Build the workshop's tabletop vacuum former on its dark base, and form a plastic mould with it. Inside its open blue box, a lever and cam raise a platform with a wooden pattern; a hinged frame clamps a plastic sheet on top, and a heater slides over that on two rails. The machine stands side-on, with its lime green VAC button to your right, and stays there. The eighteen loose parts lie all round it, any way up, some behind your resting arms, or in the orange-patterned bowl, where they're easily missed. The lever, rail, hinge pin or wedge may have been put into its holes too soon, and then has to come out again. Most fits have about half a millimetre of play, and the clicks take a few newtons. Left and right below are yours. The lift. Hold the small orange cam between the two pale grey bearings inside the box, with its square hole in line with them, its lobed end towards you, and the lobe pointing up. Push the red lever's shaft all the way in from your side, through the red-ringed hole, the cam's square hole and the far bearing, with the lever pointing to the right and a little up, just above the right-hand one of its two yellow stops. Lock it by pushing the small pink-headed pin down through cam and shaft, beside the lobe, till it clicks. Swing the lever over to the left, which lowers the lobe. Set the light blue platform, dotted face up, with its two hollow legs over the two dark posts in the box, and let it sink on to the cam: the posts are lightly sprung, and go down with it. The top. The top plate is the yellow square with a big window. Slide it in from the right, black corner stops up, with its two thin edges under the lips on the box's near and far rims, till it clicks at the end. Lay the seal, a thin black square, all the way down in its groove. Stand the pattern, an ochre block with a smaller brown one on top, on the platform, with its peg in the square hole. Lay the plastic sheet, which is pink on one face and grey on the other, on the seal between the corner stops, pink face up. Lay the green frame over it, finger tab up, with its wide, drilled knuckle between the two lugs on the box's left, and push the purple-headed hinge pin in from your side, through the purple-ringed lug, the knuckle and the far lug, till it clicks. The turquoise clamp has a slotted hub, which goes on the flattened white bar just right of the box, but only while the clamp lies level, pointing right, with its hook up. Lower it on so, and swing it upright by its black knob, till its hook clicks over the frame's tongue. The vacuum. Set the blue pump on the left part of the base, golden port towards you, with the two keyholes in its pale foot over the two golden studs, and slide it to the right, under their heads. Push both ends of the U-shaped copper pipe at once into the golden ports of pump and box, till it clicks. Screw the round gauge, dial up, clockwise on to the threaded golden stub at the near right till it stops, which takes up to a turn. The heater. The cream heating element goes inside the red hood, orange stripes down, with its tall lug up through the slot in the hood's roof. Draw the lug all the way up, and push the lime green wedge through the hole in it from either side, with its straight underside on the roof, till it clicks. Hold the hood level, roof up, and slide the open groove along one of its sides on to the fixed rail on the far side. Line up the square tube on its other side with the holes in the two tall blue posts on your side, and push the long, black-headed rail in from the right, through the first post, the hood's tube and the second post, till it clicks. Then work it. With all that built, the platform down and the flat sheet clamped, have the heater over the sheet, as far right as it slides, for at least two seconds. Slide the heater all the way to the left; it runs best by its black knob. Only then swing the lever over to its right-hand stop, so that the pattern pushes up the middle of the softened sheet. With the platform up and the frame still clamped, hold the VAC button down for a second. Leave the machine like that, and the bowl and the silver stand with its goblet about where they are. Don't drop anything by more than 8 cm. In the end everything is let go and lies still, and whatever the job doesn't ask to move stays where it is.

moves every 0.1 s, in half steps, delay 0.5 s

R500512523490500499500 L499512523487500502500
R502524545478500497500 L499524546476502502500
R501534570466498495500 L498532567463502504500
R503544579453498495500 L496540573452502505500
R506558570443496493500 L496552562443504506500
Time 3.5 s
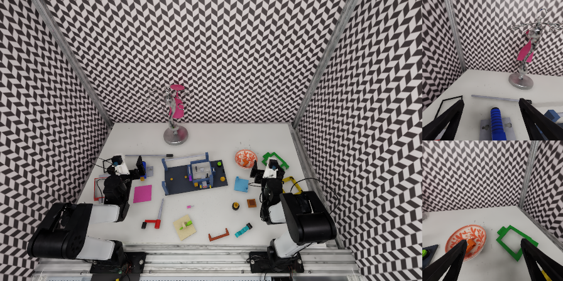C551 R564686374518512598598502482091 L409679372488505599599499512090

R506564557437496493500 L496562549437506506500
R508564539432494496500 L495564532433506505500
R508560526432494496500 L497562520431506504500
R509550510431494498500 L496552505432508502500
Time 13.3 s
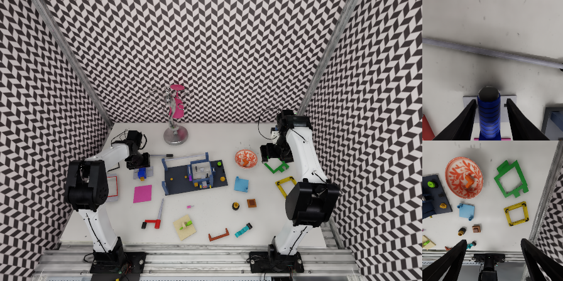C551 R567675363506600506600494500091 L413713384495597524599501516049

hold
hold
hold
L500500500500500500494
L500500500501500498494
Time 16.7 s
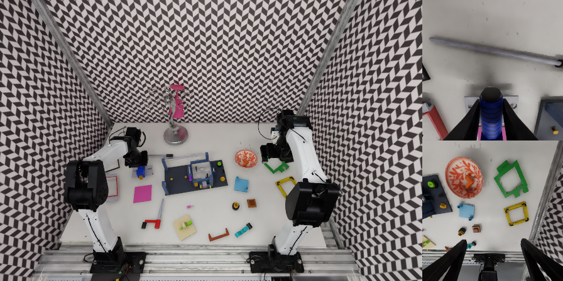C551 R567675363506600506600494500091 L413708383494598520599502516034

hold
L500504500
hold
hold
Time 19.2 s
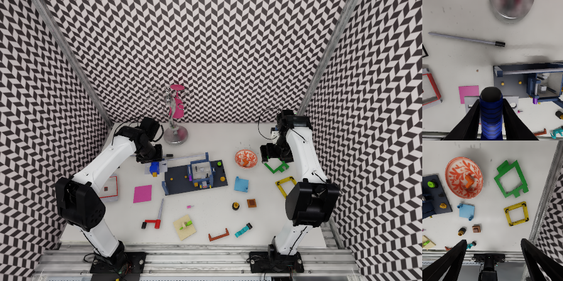C551 R567675363506600506600494500091 L440679371499597526599497512034

L540570507500492506490
L532586505500496506490
L516592501500496506490
L499586504501494504490
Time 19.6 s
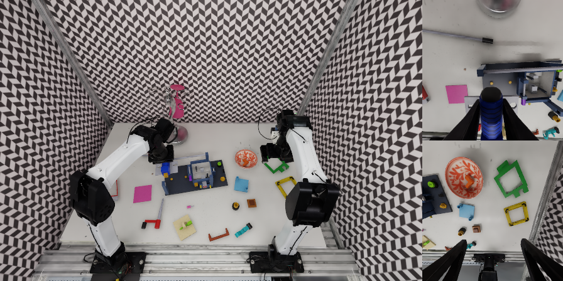C551 R567675363506600506600494500091 L451682371499597524599498512034

L496566507502494505490
L501554509505496504490
L504548508503496503490
L503548503
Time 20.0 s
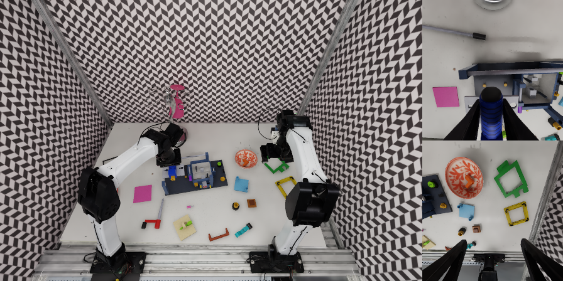C551 R567675363506600506600494500091 L457690371498597523599499513034

L504544499
L505544498500498506490
L504540495500500506490
L499540496499500508490
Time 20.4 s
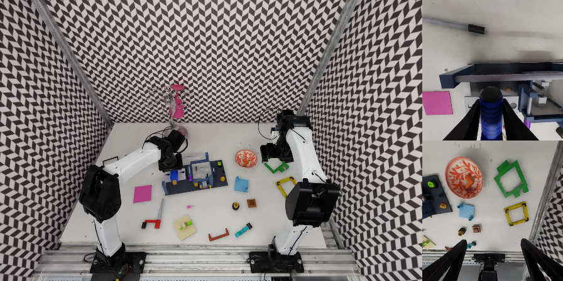C551 R567675363506600506600494500091 L457697371498597523599498514034

L495538496497498508490
L494538498497498508490
L493538496497498508490
L494534494497498508490
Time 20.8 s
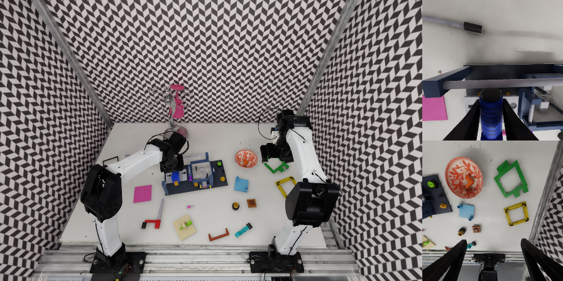C551 R567675363506600506600494500091 L459700371499597524599497515034

L492532493497498508490
L493528496497498508490
L493528496497498508490
L494528494497498508490
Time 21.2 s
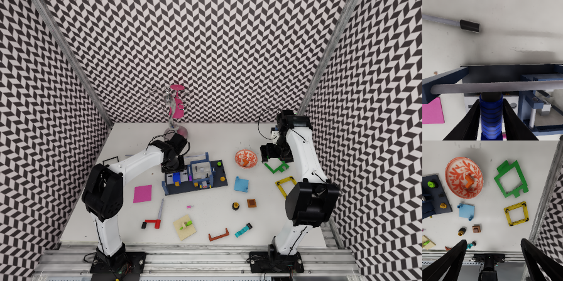C551 R567675363506600506600494500091 L459702371499597524599497515034

L494526494497498508490
L494524494498498506490
L495514496
L498504499
